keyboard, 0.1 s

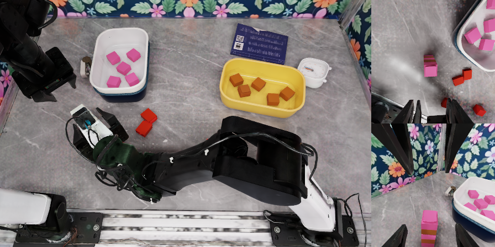R -237 557 316, -63 10 77, 77 -7 63, 61. L -284 493 359, 2 98 17, 79 -12 60, 49. Camera 701, -1 88 48, 100 1 0

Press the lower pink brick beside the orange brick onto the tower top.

-
